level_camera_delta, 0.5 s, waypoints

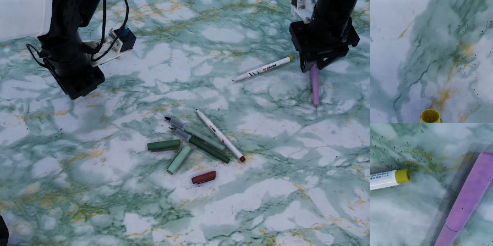R 238 664 506, 2 100 -1, 98 -1 22, 28. L -183 672 457, -1 99 14, 59 12 -80, 13. Camera 707, 0 87 50, 100 0 0

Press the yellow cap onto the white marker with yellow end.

R476470507508445498501 L539475519544532503487
